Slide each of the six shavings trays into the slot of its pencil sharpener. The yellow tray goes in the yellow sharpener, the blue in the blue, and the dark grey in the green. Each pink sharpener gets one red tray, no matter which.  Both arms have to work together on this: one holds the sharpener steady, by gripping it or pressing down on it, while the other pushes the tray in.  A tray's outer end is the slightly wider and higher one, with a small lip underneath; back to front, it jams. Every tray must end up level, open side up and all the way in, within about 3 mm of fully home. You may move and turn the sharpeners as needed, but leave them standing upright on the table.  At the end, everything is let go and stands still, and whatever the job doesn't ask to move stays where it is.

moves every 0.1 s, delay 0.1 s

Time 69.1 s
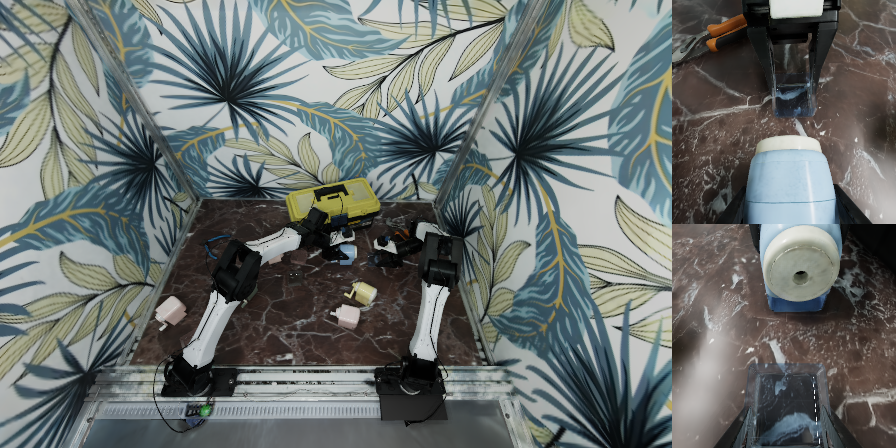C552 R543721376421561498498501600049 L517710378578562501501501400055

R489492503503502500504 L499502499
R492493504503502500500 L499502499
R492493504503502500500 L499502499
R491493503503501500500 L499502499
R490493502503501500500 L499502499
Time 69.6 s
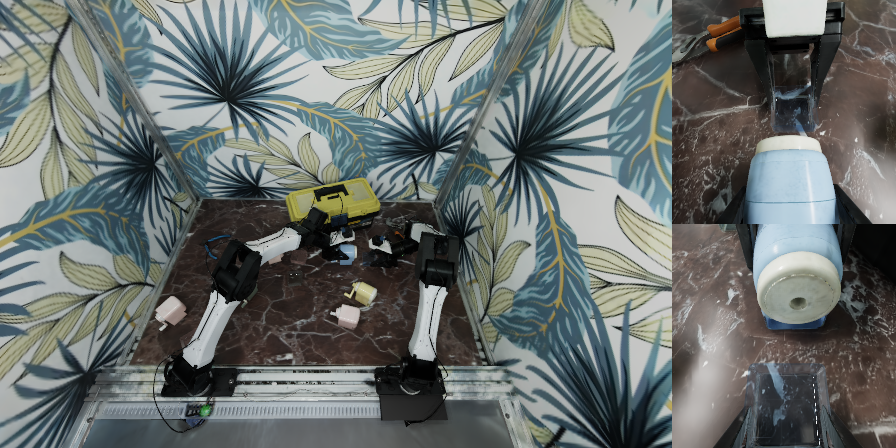C552 R538721376420560498500502600049 L517710378578562501501501400055

R490493502504501500500 L499502499
R493493502503501500500 L499502499
R497493502503501500500 L499502499
R499493503503501499500 L499502499
R500493502504501499500 L499502499
